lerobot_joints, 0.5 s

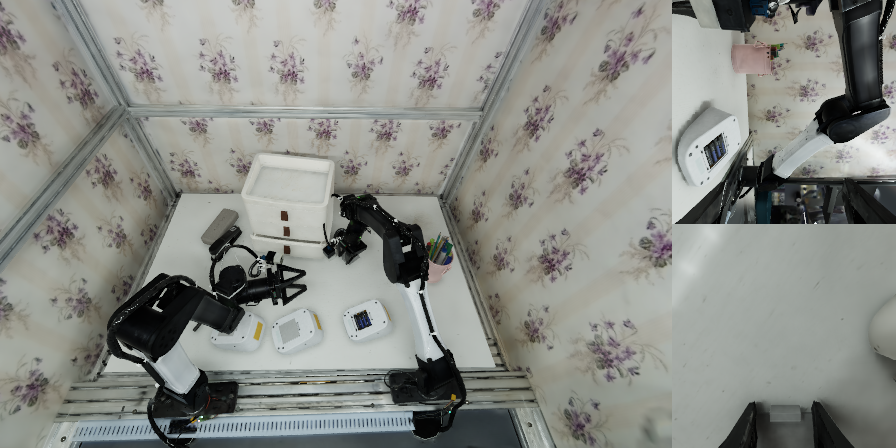R joints 17 145 122 -74 -16 -107, 420 -110 16, -17 24 -96, 81 58 0, 35. L joints -26 99 22 77 54 -92, 251 29 162, 18 -98 -1, 1 -1 100, 71. Camera -145 -16 882, 64 -7 -77, -6 -100 3
{"right_j1.pos": 17.2, "right_j2.pos": 145.4, "right_j3.pos": 122.4, "right_j4.pos": -73.7, "right_j5.pos": -15.7, "right_j6.pos": -107.4, "right_grip.pos": 37, "left_j1.pos": -26.3, "left_j2.pos": 98.6, "left_j3.pos": 21.6, "left_j4.pos": 77.4, "left_j5.pos": 54.1, "left_j6.pos": -91.7, "left_grip.pos": 74}

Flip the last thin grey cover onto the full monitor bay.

{"right_j1.pos": 16.3, "right_j2.pos": 141.2, "right_j3.pos": 121.9, "right_j4.pos": -75.4, "right_j5.pos": -17.5, "right_j6.pos": -106.6, "right_grip.pos": 12, "left_j1.pos": -26.3, "left_j2.pos": 98.6, "left_j3.pos": 21.6, "left_j4.pos": 77.4, "left_j5.pos": 54.1, "left_j6.pos": -91.7, "left_grip.pos": 74}
